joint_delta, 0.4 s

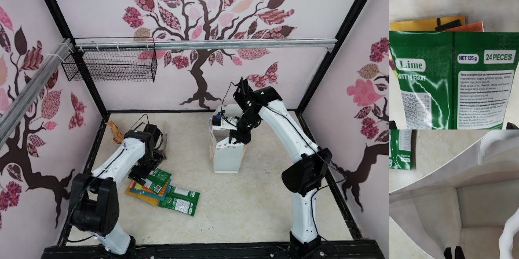R joints 24 121 132 -94 -19 -53, 355 -91 227, -2 35 -94, 97 -20 -10, 4. L joints -15 94 73 -68 -5 -74, 286 247 114, 4 9 -100, 86 -51 -1, 93. Camera -129 63 884, 64 -1 -76, -2 -100 0

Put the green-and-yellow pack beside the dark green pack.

R500500499501500500496 L497515468550500497501
